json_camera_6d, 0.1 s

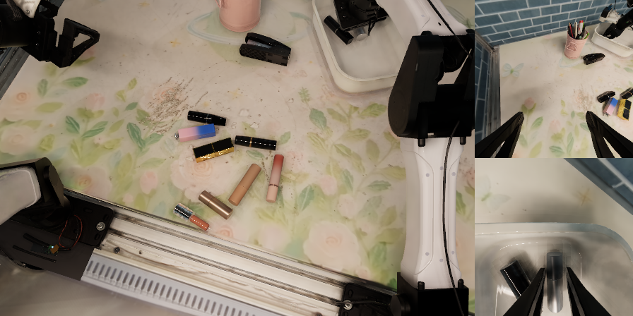R 256 -300 863, 13 -4 99, 96 -26 -14, 33. L -271 -218 652, 48 -31 82, 80 55 -26, 92. Camera 694, 0 -40 -91
{"right": {"position": [0.256, -0.300, 0.863], "rotation": [-0.266, -0.964, -0.007, 0.955, -0.263, -0.136], "gripper": 0.033}, "left": {"position": [-0.271, -0.218, 0.652], "rotation": [0.372, -0.779, -0.505, 0.796, 0.548, -0.259], "gripper": 0.092}}

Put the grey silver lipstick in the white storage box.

{"right": {"position": [0.261, -0.306, 0.865], "rotation": [-0.268, -0.963, -0.028, 0.954, -0.261, -0.149], "gripper": 0.037}, "left": {"position": [-0.271, -0.218, 0.652], "rotation": [0.372, -0.780, -0.504, 0.795, 0.547, -0.260], "gripper": 0.092}}
